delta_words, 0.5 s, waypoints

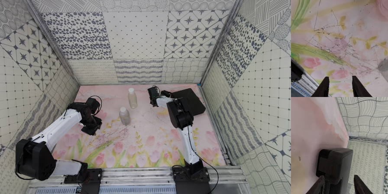R 176 800 665, 69 40 61, 30 -92 26, 46. L -311 747 345, 1 100 1, 42 -1 91, 36. Camera 879, -1 77 63, 100 1 0

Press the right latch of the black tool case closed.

R left 3 up 1 near 4 tipnear 2 ccw 1 open 1 L right 0 tipaway 0 open 1
